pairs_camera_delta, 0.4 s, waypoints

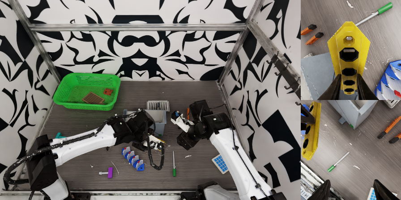R 151 166 745, -25 39 89, 70 -56 44, 66. L 3 191 791, 44 36 82, -40 90 -18, 24. Camera 884, 1 -62 -79

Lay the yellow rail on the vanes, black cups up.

R: position x=+0 y=+1 z=+1 rotation rx=-0.1 ry=+0.0 rz=+0.0 grip=+1 | L: position x=-41 y=+29 z=+10 rotation rx=-2.9 ry=-14.0 rz=+19.7 grip=-24
